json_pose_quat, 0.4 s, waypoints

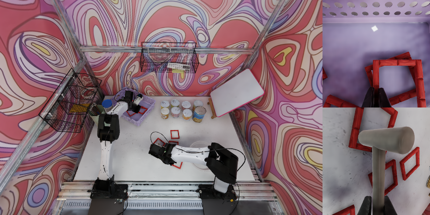R 229 -41 54, 57 -13 -81, 76 -29 58, 12. L 581 201 33, 47 -30 -83, -53 -85 1, 7. Camera -101 17 896, 63 0 -78, 0 -100 1
{"right": {"position": [0.229, -0.041, 0.054], "rotation": [0.231, 0.776, 0.550, 0.205], "gripper": 0.012}, "left": {"position": [0.581, 0.201, 0.033], "rotation": [0.082, 0.921, -0.262, 0.277], "gripper": 0.007}}

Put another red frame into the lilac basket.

{"right": {"position": [0.228, -0.041, 0.052], "rotation": [0.231, 0.777, 0.549, 0.203], "gripper": 0.000}, "left": {"position": [0.590, 0.200, 0.039], "rotation": [0.090, 0.911, -0.270, 0.299], "gripper": 0.000}}
